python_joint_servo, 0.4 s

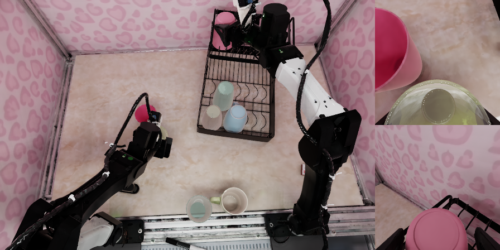R joints 13 125 114 -5 -21 -6, 615 -97 293, 78 56 -27, 58 -82 -1, 81. L joints -29 79 35 -6 -8 -9, 307 155 70, 60 -18 -78, -29 -96 0, 81. Camera 27 52 860, 38 -1 -93, -4 -100 -1
right.servo_j([0.227, 2.174, 1.991, -0.095, -0.372, -0.099])
right.gripper.move(0.081)
left.servo_j([-0.513, 1.382, 0.602, -0.110, -0.136, -0.162])
left.gripper.move(0.081)

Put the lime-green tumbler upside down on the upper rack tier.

right.servo_j([0.214, 2.033, 1.945, -0.173, -0.389, -0.068])
right.gripper.move(0.082)
left.servo_j([-0.566, 1.269, 0.674, -0.276, -0.167, -0.212])
left.gripper.move(0.040)
